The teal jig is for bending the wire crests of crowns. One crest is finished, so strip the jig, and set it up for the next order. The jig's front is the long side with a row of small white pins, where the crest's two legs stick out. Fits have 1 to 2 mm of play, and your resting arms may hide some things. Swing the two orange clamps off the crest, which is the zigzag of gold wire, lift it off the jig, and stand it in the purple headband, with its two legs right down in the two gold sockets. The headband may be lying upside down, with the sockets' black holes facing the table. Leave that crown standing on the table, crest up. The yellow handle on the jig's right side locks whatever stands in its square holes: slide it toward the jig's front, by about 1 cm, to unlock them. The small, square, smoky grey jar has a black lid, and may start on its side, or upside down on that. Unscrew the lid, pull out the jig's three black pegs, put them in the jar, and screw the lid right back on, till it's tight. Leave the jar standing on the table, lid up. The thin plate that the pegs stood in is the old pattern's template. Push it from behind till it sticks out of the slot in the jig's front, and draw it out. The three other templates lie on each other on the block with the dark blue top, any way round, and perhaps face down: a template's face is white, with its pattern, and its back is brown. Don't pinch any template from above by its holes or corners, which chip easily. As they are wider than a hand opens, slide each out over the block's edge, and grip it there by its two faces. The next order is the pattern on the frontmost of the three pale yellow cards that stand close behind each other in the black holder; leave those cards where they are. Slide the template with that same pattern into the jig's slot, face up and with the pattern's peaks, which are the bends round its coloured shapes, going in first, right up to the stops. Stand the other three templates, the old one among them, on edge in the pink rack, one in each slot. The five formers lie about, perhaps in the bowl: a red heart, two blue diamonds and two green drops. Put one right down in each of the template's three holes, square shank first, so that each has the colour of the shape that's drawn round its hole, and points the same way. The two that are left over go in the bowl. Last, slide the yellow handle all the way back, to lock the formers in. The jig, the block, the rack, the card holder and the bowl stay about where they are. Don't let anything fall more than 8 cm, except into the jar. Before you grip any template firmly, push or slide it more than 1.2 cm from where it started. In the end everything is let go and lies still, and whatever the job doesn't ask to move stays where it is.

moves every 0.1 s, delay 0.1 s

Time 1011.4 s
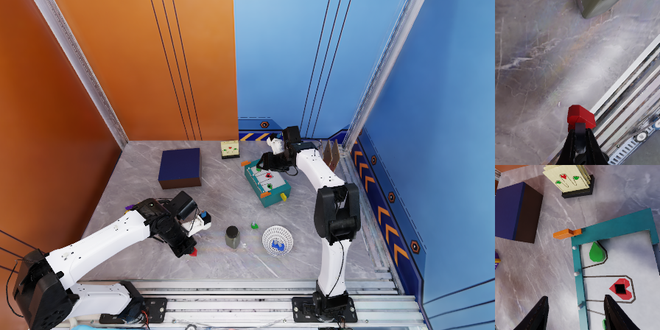C549 R518677409441572535580551530053 L457689327525597496562481424009

R501475490497503520500 L532481528502505478491
R501474489497503520500 L534479530502505477491
R500472489498503521500 L535478530502505475491
R500475490498502519500 L532479528503504478491
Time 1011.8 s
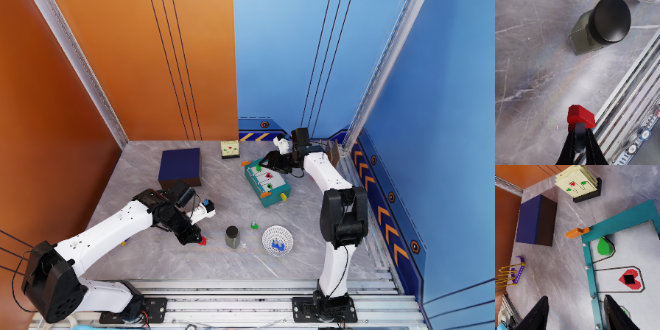C549 R519673406430563535571566522053 L464685336542591495557469424009

R502473490498502520500 L533477530503504476491
R502472491498502521500 L535474532504505475491
R502475490498502518500 L531476530504504477491
R502473490498502519500 L532475532504504476491
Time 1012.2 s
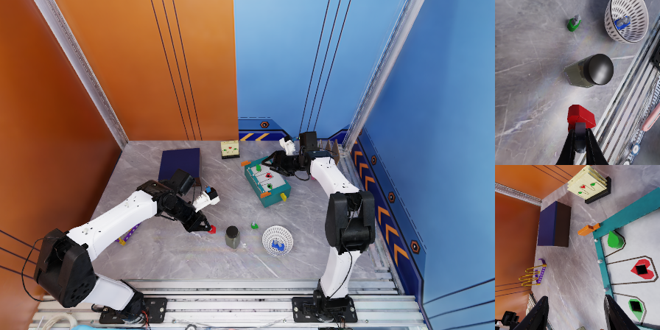C549 R521669404422552536560579516053 L471681345557582494551459425009

R502470490498502520500 L533473532504505474491
R502473490499502518500 L531473530504504476491
R504472491499502519500 L532472532505504475491
R504470490499502520500 L533469532505504474491
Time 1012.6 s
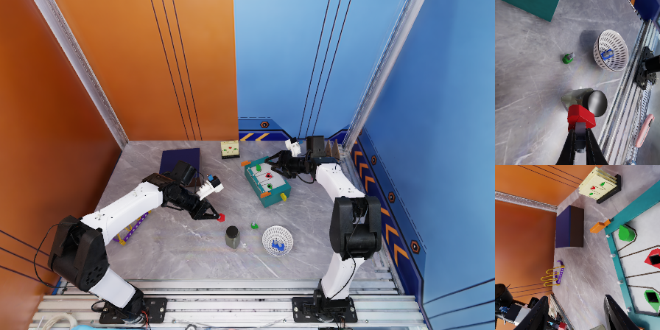C549 R522664401416540537547588510053 L478678354571570494543450424009

R504472491499502518500 L530470530504504476491
R505474490499502517500 L530469533504504475491
R505476488499502517500 L530467534504504474492
R505480488499502514500 L528468531505504475492
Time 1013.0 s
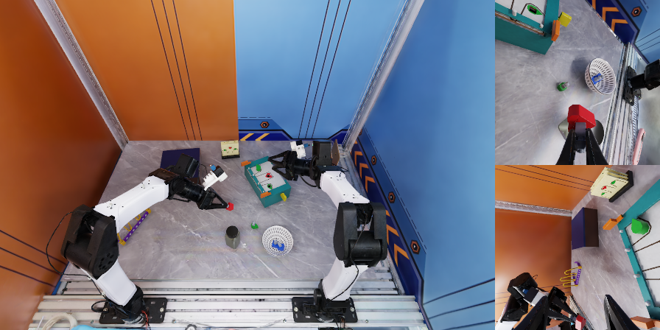C549 R524660398412528540532595503053 L486674363583556493532443424009

R504485489499502513500 L528467532505504474492
R503488490499503511500 L529464533505504473491
R503491491500502509500 L525466529506504477491
R495492496501501506500 L525467527506505477491
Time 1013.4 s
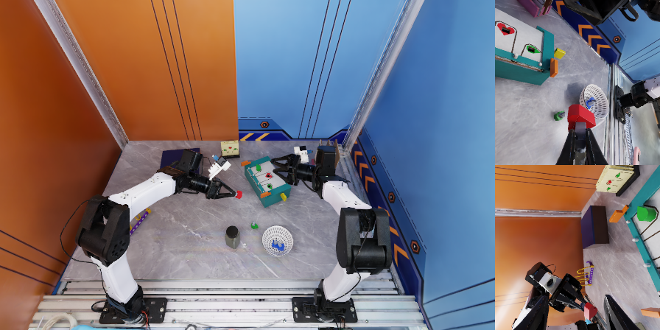C549 R525661395411520542521598497053 L493670373592539494522437425009

R487491501502499504500 L526467525506506477491
R487492501503499502500 L526468525506506477491
R491495501 L525470523506506479491
R497498502 L521469519506505480491
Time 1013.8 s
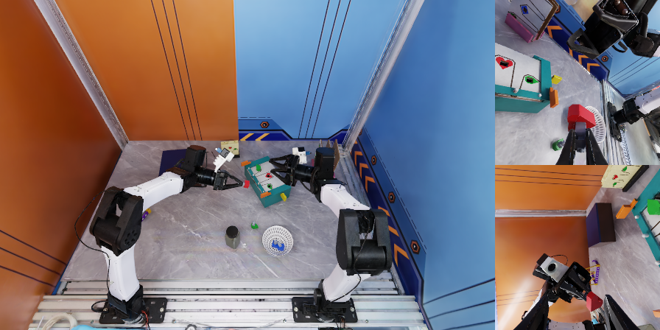C549 R522658394410517541517598498053 L499668382597523493511433427009

R501499503 L519467517507505481491
R501500503 L517467513508505482491
R500500503 L517468512508505483491
R500501502 L517472510507504484491
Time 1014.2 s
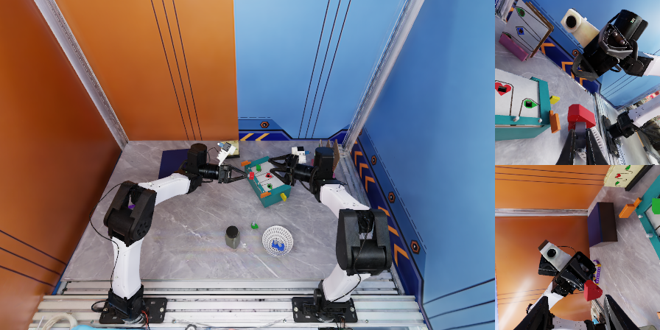C549 R522658395410516541517599498053 L503664389599509493501431427009

R501501502 L517474510507504485491
L516478509507503486491
L514479508507503488491
L512480505507502489491
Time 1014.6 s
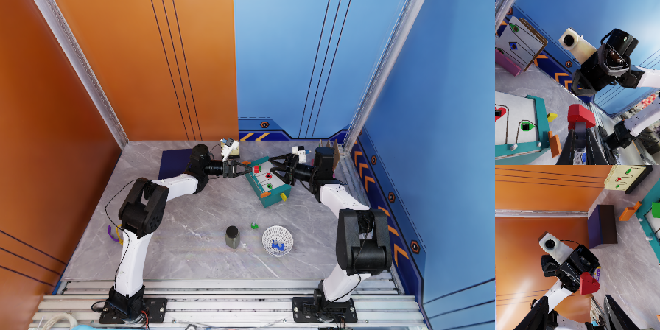C549 R523658395411516542518598499053 L508663394600499491493431428009

L508481501507502491491
L507484499507502492491
L508486500507501493491
L509488502507501493491
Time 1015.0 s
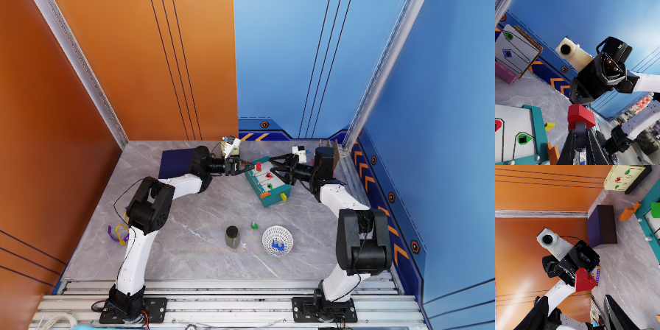C549 R523658395411516542518598499053 L509661395599493490488432428009

L510490503506501493491
L510491504506500493491
L507491502506500494491
L505489499506499495491
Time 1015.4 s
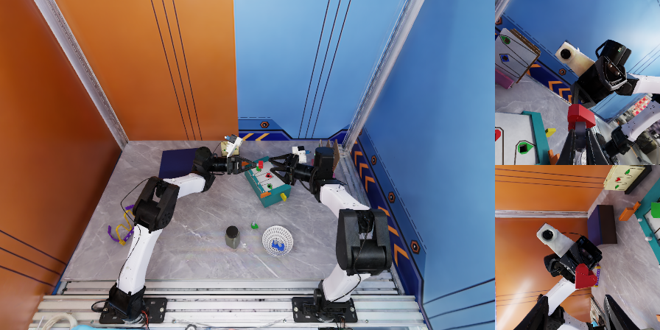C549 R523658395411516542518598499053 L511662397599491488485432428009

L503488498506499495491
L503488498506499496491
L503488498506499496491
L504489498506499496491
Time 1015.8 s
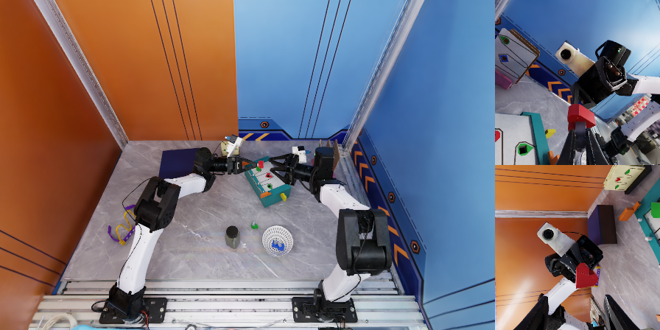C549 R523658395411516542518598499053 L511661397599490488484433428009

L503489499506499496491
L502492499504499497491
L501497501
hold
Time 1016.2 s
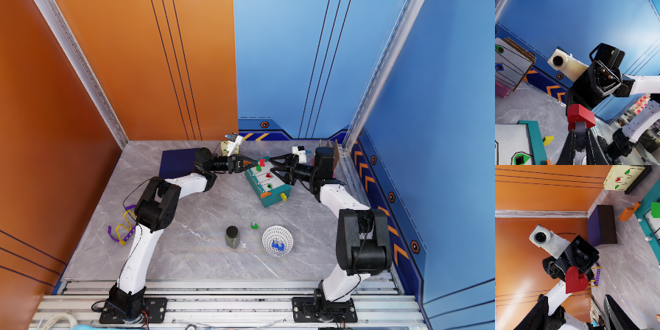C549 R523658395411516542518598499053 L512658396598487488482437424009

L500503501
L500503501
L500502501
hold
hold
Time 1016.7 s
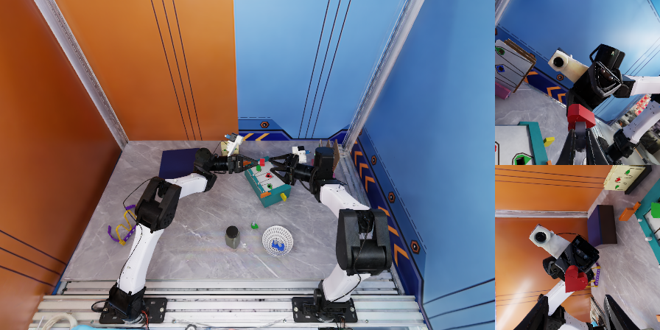C549 R523658395411516542518598499053 L512658397598487488483437424009

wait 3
R494502504
R490502507499501500500
R488502509
R489498510
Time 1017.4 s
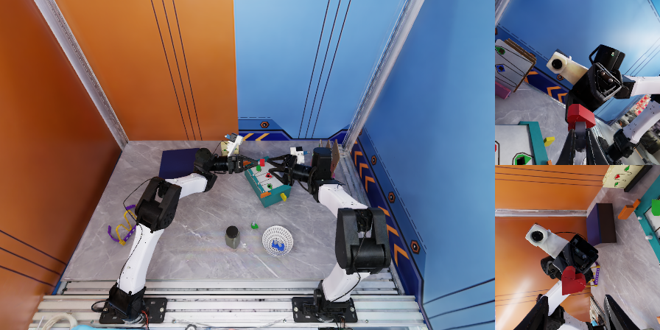C549 R520660395410518541518598497053 L512658397598487488483437424009

R492494511
R493492511
R493491511502502501500
R492490511
